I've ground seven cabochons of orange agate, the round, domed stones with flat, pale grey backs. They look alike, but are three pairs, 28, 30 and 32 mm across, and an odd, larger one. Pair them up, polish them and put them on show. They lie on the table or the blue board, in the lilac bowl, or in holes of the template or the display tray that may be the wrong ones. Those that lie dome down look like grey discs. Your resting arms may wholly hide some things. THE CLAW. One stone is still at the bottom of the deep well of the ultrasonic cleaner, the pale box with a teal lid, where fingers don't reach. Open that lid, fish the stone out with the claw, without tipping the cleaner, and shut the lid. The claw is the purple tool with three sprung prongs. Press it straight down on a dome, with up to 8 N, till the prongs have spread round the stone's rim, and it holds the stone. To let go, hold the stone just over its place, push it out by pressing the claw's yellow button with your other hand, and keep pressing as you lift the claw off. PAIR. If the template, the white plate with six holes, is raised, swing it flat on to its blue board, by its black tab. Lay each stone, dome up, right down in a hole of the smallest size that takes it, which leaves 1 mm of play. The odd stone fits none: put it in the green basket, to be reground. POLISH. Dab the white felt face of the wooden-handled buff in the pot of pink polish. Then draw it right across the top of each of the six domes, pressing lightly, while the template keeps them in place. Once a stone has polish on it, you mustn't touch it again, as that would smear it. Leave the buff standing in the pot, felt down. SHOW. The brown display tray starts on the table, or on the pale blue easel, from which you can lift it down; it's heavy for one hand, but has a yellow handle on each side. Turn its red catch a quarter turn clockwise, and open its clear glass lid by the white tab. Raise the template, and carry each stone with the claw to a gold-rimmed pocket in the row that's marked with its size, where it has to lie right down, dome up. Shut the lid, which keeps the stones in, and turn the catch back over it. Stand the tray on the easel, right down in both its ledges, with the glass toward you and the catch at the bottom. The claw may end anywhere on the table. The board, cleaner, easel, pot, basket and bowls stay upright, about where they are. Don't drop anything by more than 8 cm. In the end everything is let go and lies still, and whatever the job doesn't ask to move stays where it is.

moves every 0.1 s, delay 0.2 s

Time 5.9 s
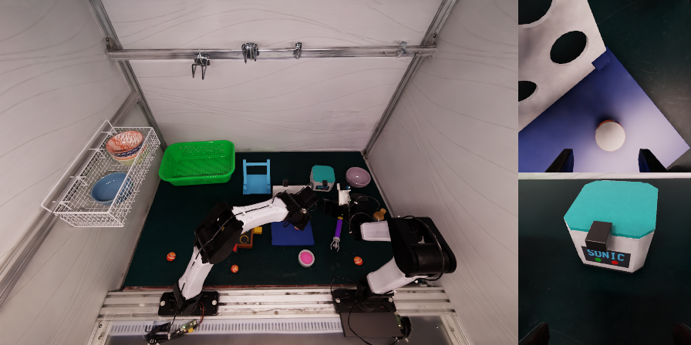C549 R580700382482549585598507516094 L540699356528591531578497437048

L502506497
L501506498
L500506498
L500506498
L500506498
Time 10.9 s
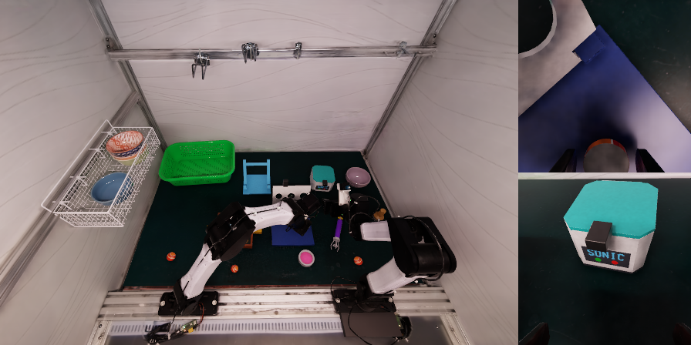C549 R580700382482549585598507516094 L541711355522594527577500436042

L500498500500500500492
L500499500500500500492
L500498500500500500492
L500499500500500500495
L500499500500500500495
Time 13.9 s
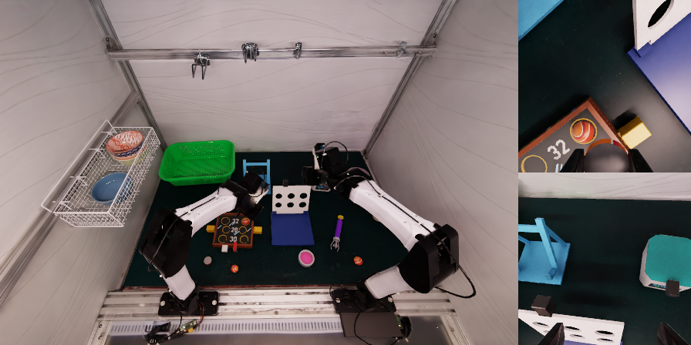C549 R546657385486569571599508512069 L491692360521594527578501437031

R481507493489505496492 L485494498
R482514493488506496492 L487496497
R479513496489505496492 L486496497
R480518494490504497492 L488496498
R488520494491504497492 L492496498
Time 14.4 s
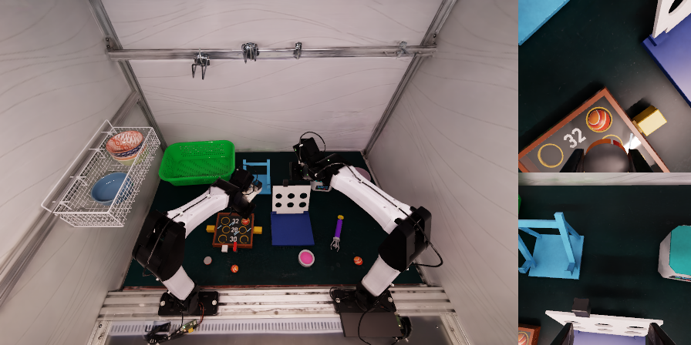C549 R534657386489576564599508509056 L485691361521594527578501437031

R493518496493505497492 L494497498
R495513497495504497492 L495498497
R495511498496503498492 L496498497
R496508498498502498495 L497497497
R496507500498502498500 L497497498
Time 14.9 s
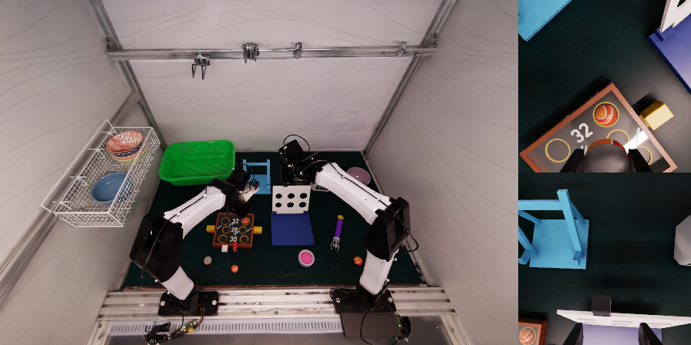C549 R528665385492583556600506505040 L483690361521594527577501437031

R496508500 L497497498
R496507500 L498498499
R497507500
R496507500
R497506501
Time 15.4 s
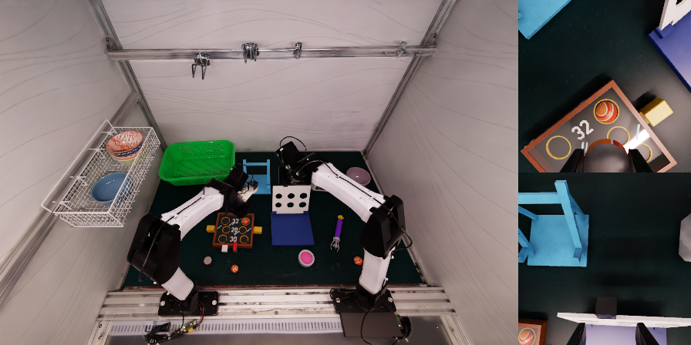C549 R527667385492584554600506505039 L482689361522594527577501436031

R498505501
R499505500
R500504500
R500504500
R500504499
R500504500
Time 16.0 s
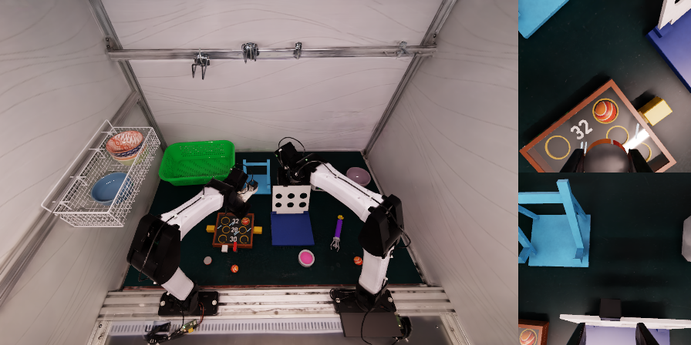C549 R526668386492583554600506504039 L482690360522594527577500436031

R500502499
hold
hold
hold
hold
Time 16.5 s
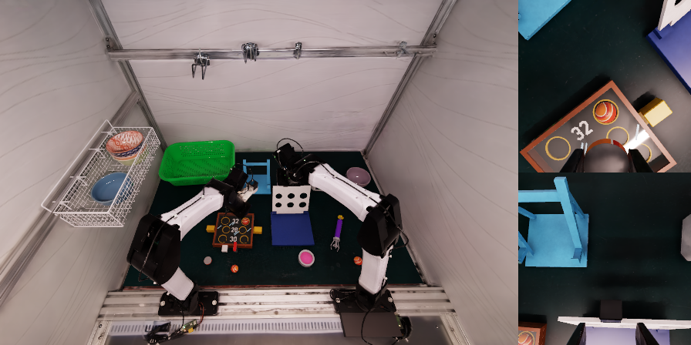C549 R526669386494584555600505504039 L482689361522594527577500436031

R500504503498501499500
R499507507496502497500
R498509509495503497500
R501508507496503497500
R504507503497503498500
R506505503
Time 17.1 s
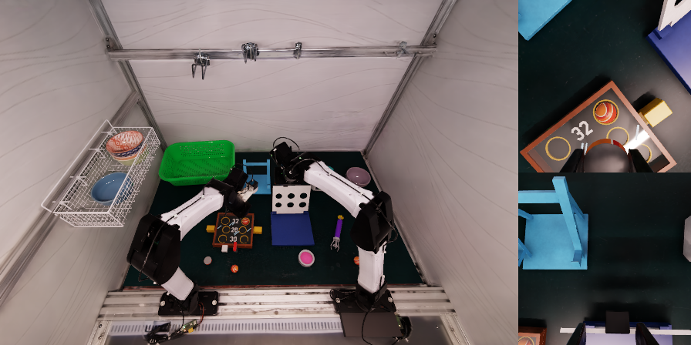C549 R524671388497585552600503502039 L482689361522594527577500436031

R505505506
R504504507
R503505507
R502505507
R502503507
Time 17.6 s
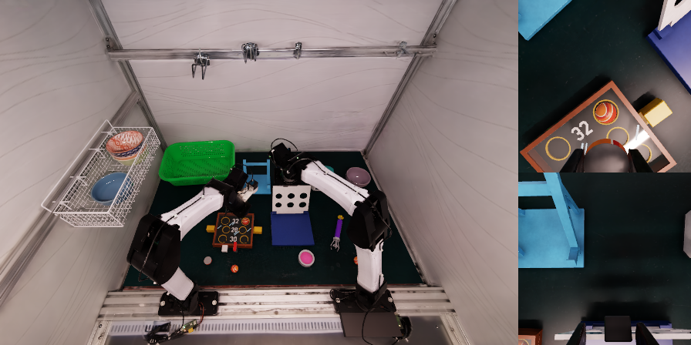C549 R524673388499587550600501501039 L482689361522594527577500436031

R503502506
R503502505
R503501504
R503502504
R503502504
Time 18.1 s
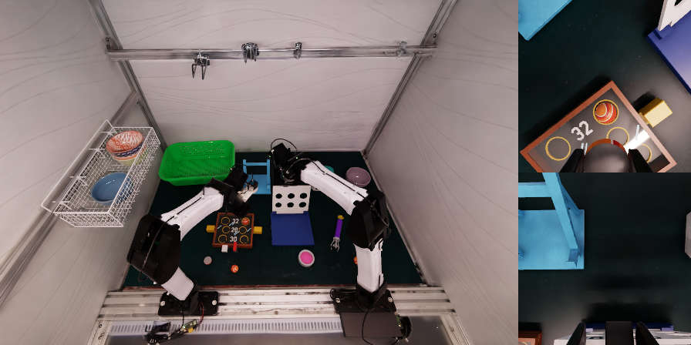C549 R524674389499586551600501501039 L482689361522594527577500436031

R503502503
R502502502
R500503500
R500503499
R500503499
R500502499
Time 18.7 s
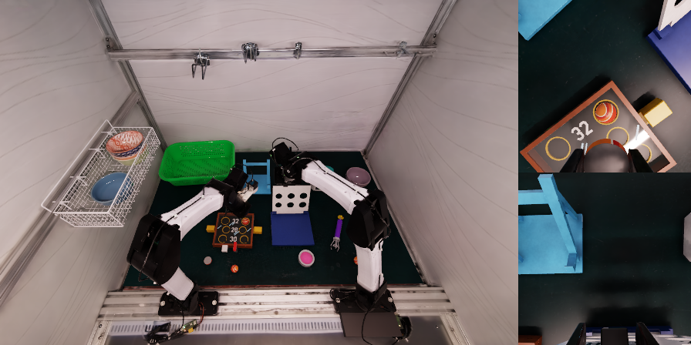C549 R525674390499586551600502500039 L482689361522594527577500436031

hold
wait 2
R499500499500500500495
R499500499500500500495
R500500499500500500495
R500500499500500500495
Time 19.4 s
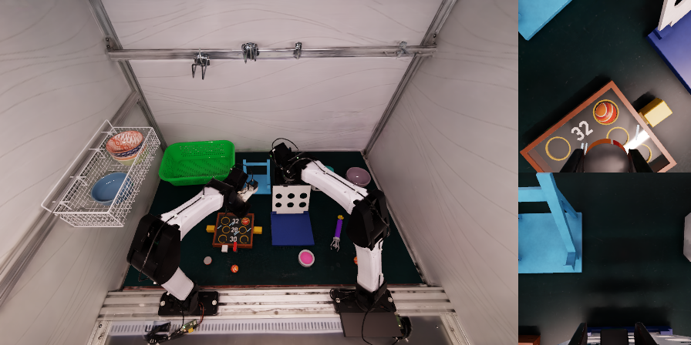C549 R525674390499586551600501500036 L482689361522594527577500436031

R500500499500500500495
R500499500500500500495
R500499500500500500495
R500499500500500500495
R500499500500500500495
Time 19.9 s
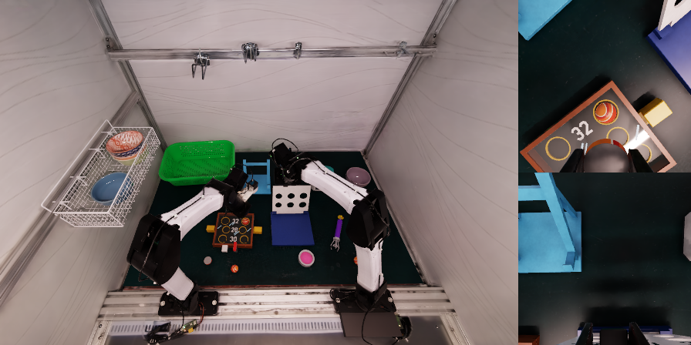C549 R525675390499586551600501500027 L482689361522594527577500436031

R500499500500500500495
R500499500500500500495
R499499500500500500495
R499499501500500501495
R499499501500500501495
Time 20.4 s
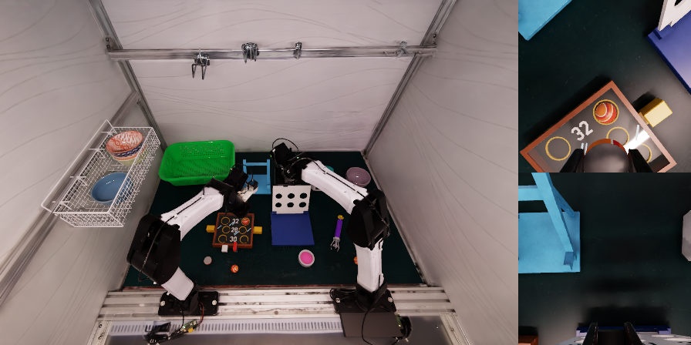C549 R526675390499586551600501500021 L482689361522594527577500436031

R500499501500500501495
R499496492500501501508
R499493483
R501491472500502501500
R501488461500503501500
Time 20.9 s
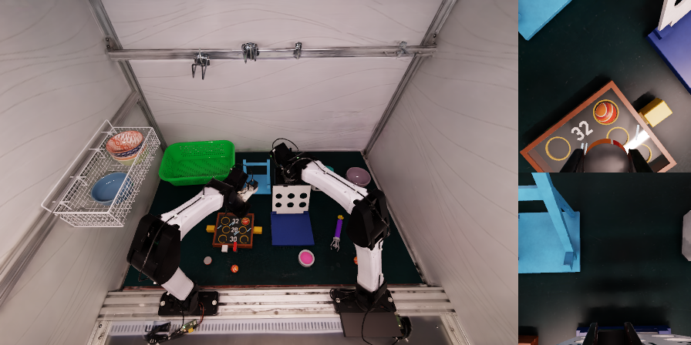C549 R526675390499586551600501500021 L482689361522594527577500436031

R500487450499503502500
R499489445499503502500
R499494443499502502500
R499498443499502503500
R498503445499502503500
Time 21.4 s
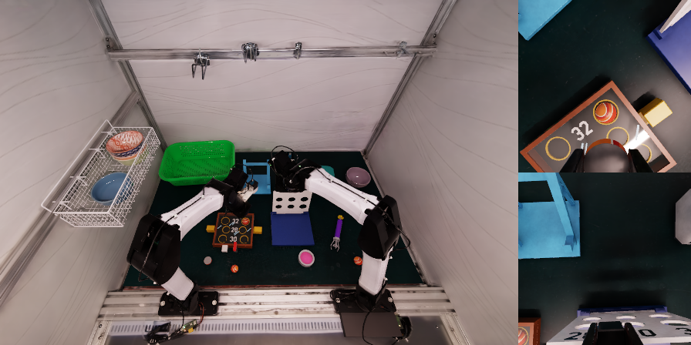C549 R526672378501585553600500498021 L482689361522594527577500436031

R497507447498502504500
R496513450499502504500
R495517451499501505500
R494522454498501506500
R492525457498501507500
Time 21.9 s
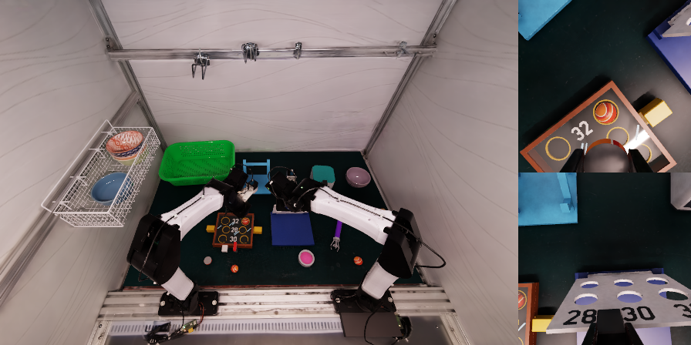C549 R526674359502584554600500497021 L482689361522594527577500436031

R490529462499501508500
R489533465499501508500
R487536470499501509500
R485536475500501510500
R485537482501501510500
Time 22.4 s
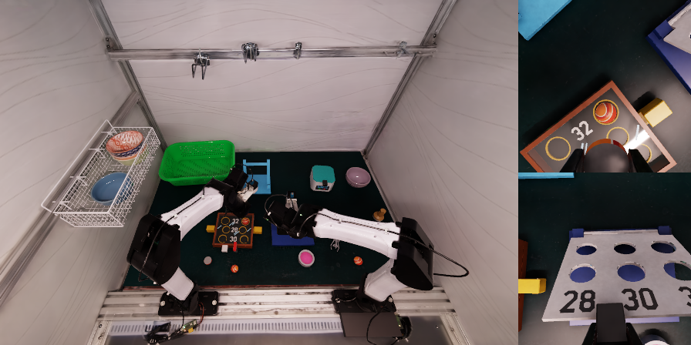C549 R526687341502586552600499499021 L482689361522594527577500436031

R484535487502501510500
R484524494503501510500
R485521497502501508500
R486518500503501508500
R487518500503501507500
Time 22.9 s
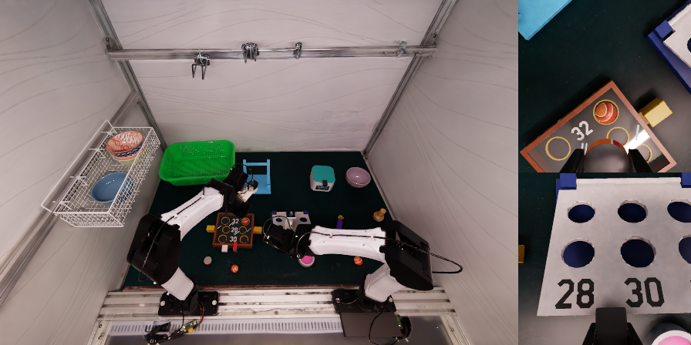C549 R527700334500587550600499500021 L482689361522594527577500436031

R487512502503501508500
R488508503503501507500
R489506503503501506500
R490507502502501506500
R491508502502500505500
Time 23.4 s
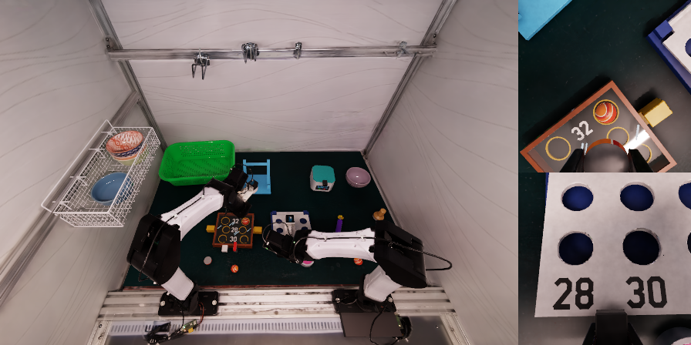C549 R527707332501587550600499500021 L482689361522594527577500436031

R491505502502500505500
R493505502502500504500
R494506501502500504500
R495505501502500503500
R496504501501500503500
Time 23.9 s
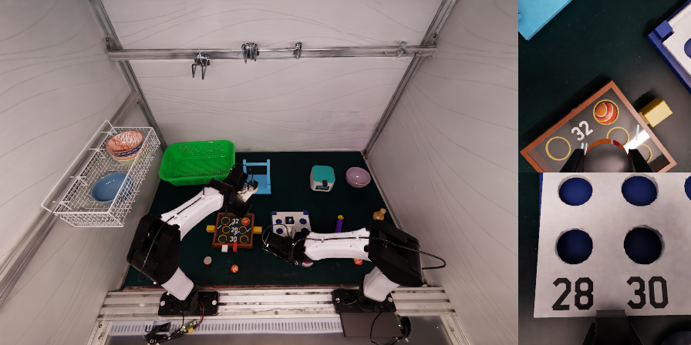C549 R527710332501587549600499501021 L482689361522594527577500436031

R497502501
R496501501501501502517
R496501501501501502517
R498500500501500502511
hold
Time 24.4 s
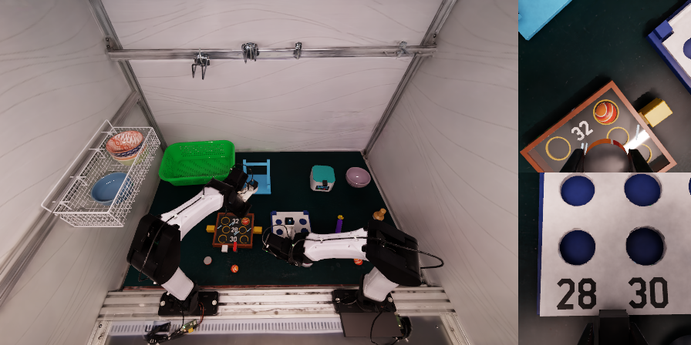C549 R526711332499587550600500501036 L482689361522594527577500436031

hold
R502499499
R503500498
R503499498
R502498499
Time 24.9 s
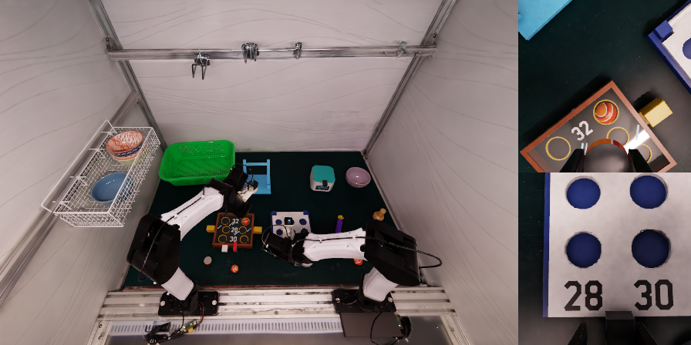C549 R525712332499586550600501501037 L482689361522594527577500436031

R500497500
R499498501
R500499501
hold
hold
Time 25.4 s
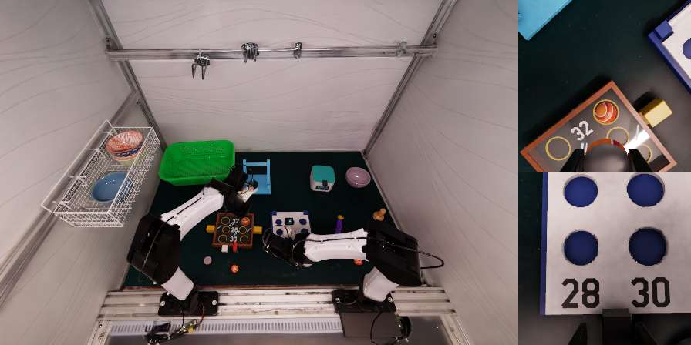C549 R526711332498586550600502501037 L482689361522594527577500436031

R500489497 L505498498496499493500
R500478493 L509496497493497486500
R500465490501499501500 L514493495490496480500
R499456490503498502500 L519492493488496476500
R501466493503498501500 L519493493490498480500
R505477500507494502500 L523491493490498479500
R508486506510489503500 L525490492489497477500
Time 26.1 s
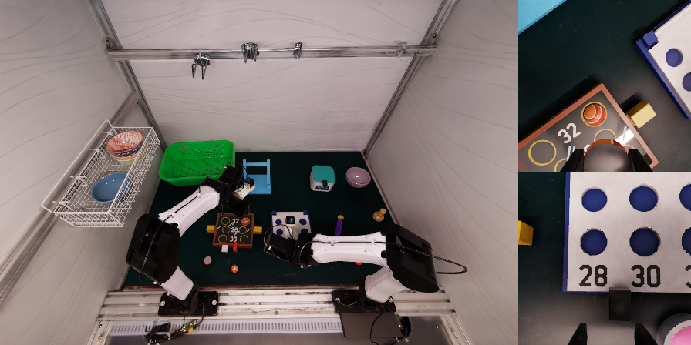C549 R524701329493586551600506503037 L483688360535591521579484441031

R509488510514485505500 L528489492487496474500
R504485514516482507500 L529488492486496472500
R497481518518481509505 L531487491486496471500
R495480520519480510505 L533485491486496471500
R493478519519479511500 L534483491486496470500
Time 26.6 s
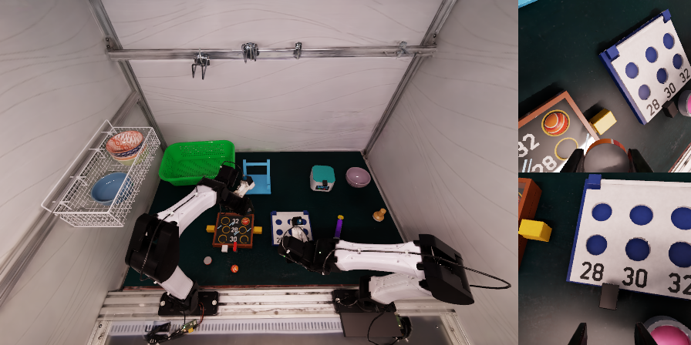C549 R529696328479579558597512519038 L490686358556582513575457450031

R492477517518478512500 L534480492487496470500
R489474516518476512500 L533479492487496470500
R488473515518475513500 L534476493488496469500
R488473514519474513505 L534472493489496469500
R487472512519473513505 L533469494490497468500
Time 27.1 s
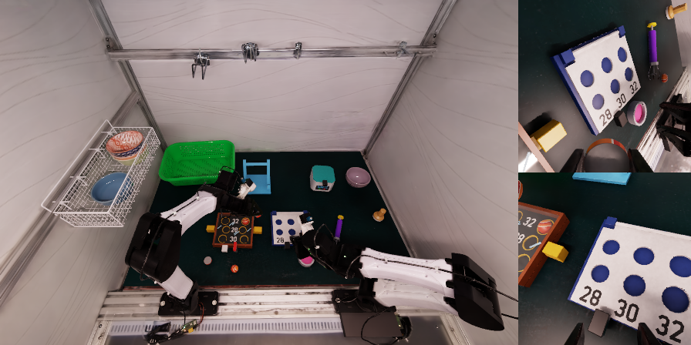C549 R533691335455561565588518543041 L499684354579561506560426469031

R487470510520472513500 L533465494492497468500
R486467508520471513500 L531462495493498468500
R486466506521471514500 L528461496494498469500
R486466504522470514500 L526460497496498470500
R487468502522469514500 L522464498497499473500
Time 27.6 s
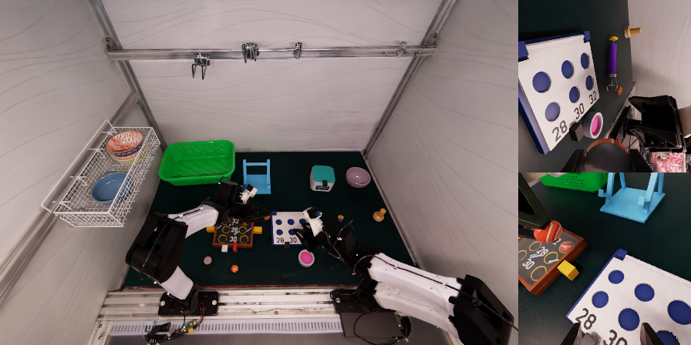C549 R535686341437545563576520562045 L507683352592539506539409488031

R488469501522469514500 L519470497497500476500
R488468498523469514500 L517472497498500479500
R489467496525469515500 L516473496499500480500
R490468494525470514500 L519475494500500483500
R491470493525472513500 L519478494501500486500
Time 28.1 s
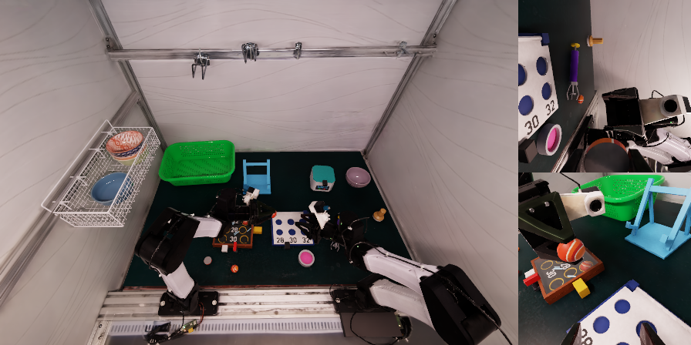C549 R536681346417525550555518582045 L513678352598515510515401500031

R492470492523476511500 L517480495502500489500
R489472493520482509500 L512483497503500492500
R488473496517486507500 L508487498503500495500
R488478498514490506500 L507490498504500496500
R488484500510492504500 L508492498504500497500
